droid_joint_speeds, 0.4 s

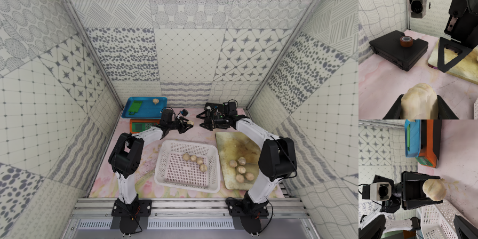R joints 11 106 82 -19 -62 45, 422 -73 213, 17 93 -32, 2 -33 -95, 92. L joints -25 113 75 12 41 16, 438 -14 161, 33 -88 -32, -92 -37 7, 42. Camera -46 60 799, 63 0 -77, 0 -100 0

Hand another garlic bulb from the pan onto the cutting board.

[0.00, 0.00, 0.01, -0.01, 0.00, -0.01, 0.01, 0.00, 0.01, 0.02, -0.03, 0.01, 0.01, 0.61]
